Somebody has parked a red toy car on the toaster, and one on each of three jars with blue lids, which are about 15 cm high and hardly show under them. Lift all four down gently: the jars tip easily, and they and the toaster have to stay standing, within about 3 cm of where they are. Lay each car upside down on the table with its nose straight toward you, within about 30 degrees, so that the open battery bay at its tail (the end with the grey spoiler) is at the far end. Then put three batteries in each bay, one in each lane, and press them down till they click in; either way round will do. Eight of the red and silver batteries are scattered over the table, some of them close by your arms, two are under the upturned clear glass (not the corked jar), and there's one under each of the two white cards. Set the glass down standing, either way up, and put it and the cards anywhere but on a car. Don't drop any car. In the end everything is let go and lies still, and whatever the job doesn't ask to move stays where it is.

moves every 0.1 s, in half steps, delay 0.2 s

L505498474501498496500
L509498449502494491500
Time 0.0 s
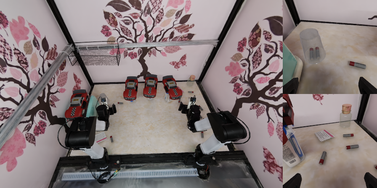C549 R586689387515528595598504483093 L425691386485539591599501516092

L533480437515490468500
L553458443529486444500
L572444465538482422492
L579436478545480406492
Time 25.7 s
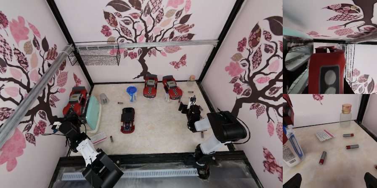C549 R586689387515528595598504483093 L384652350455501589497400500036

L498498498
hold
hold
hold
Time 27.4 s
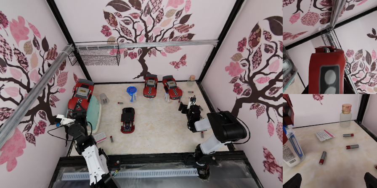C549 R586689387515528595598504483093 L403637350466477591548412495036

L613520510487482607490
L615524511490482609490
L615540511487480607490
L617550511485480608490
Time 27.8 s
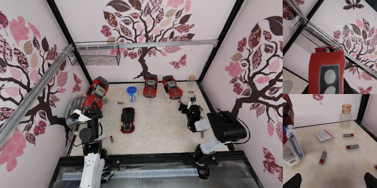C549 R586689387515528595598504483093 L426634351487464592585448491036

L617562502484480610490
L616570495484482612490
L611578481484484612490
L609586474484486612490
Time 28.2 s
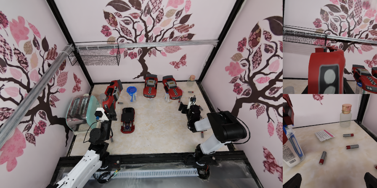C549 R586689387515528595598504483093 L450639352508467594599495490036

L608596459482490613490
L608604453482492613490
L604608442482494613490
L601606438484496610490
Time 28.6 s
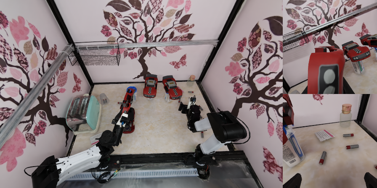C549 R586689387515528595598504483093 L473651346525483595588544484036

L601604438488500609490
L600608443488504613490
L593610469492508608490
L586608489494510602490
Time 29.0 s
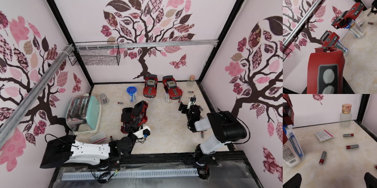C549 R586689387515528595598504483093 L495663334536505593555579474036

L552594540499508578490
L529578575501508561490
L497566597503504542490
L492550594504502528490
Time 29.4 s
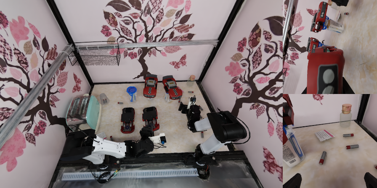C549 R586689387515528595598504483093 L511674334536522591520593470036

L499550560504504518490
L500556537503504512490
L501564514500504510490
L495570503500504510490
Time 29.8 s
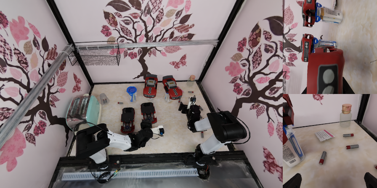C549 R586689387515528595598504483093 L510682349531524592510595471036

L485564499498502511490
L479560499497500513490
L475546497497498513490
L475542497497498513490
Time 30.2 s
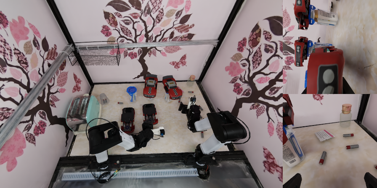C549 R586689387515528595598504483093 L512689350533524591508596472036

L475540497497498515490
L472540496495498515490
L472540496496498517514
L472540496496498517509
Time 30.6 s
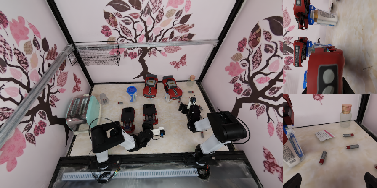C549 R586689387515528595598504483093 L513690350534523591510596472036

L472540496496498517508
L470544494494498520500
L472544496492498520500
L477536497493498516500
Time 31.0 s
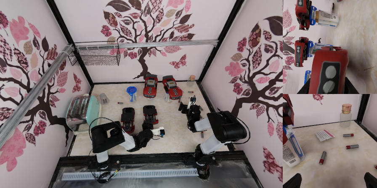C549 R586689387515528595598504483093 L512689350534522591510596473045

L485526499494498512500
L493522495497498507519
L496520493500498500519
L497524488500498498528
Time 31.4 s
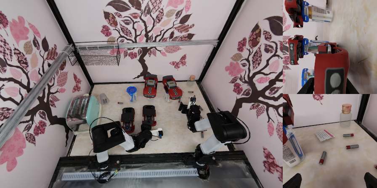C549 R586689387515528595598504483093 L509694350532526591504596471049

L502524483501498494518
L506520482502500491521
L509518477502502491512
L511506483502502489506
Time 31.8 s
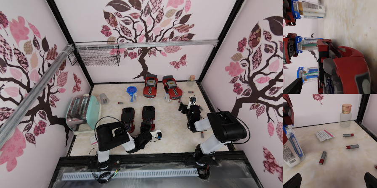C549 R586689387515528595598504483093 L507700349529529591499595470083

L511496487502502489500
L508494492500500490500
L508498490498502492500
L508500490
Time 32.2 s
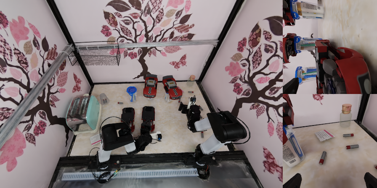C549 R586689387515528595598504483093 L508702348529528592501596471091

L508500490
L506500492
L505500495
L503500497
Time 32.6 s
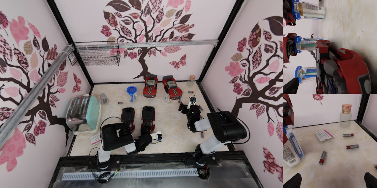C549 R586689387515528595598504483093 L508701347530527592503596471091

hold
hold
hold
L485498477498498502500
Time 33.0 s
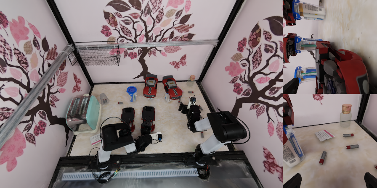C549 R586689387515528595598504483093 L508701347530527591504595470091

L467498454499494504500
L457488426500492508500
L454476414502490508500
L457464428502490510500
L454462449501490514500
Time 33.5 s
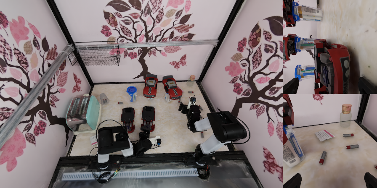C549 R586689387515528595598504483093 L506701337532529590502595469091

L452446476500490518500
L457428489499490521500
L453430509488486521493
L442446525476482522493
